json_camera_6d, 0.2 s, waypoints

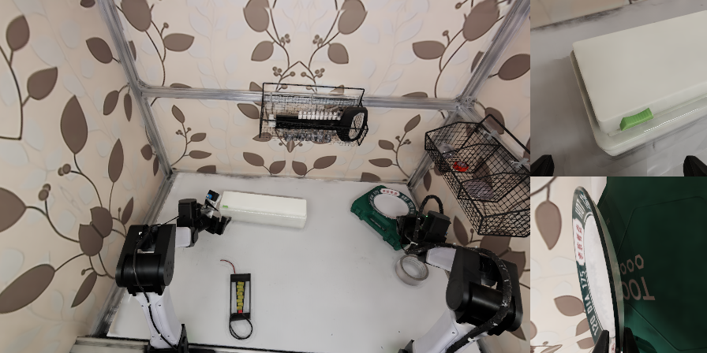R 499 161 943, 1 -27 96, -3 96 27, 9. L -180 147 987, 42 -13 90, 86 36 -35, 91. Camera 872, 1 -70 -72
{"right": {"position": [0.499, 0.161, 0.943], "rotation": [0.999, 0.036, -0.003, -0.033, 0.962, 0.270], "gripper": 0.009}, "left": {"position": [-0.180, 0.147, 0.987], "rotation": [0.273, -0.925, -0.265, 0.865, 0.357, -0.353], "gripper": 0.091}}

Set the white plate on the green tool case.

{"right": {"position": [0.507, 0.173, 0.947], "rotation": [0.998, 0.049, -0.025, -0.041, 0.965, 0.260], "gripper": 0.026}, "left": {"position": [-0.180, 0.148, 0.987], "rotation": [0.273, -0.924, -0.266, 0.864, 0.358, -0.355], "gripper": 0.092}}
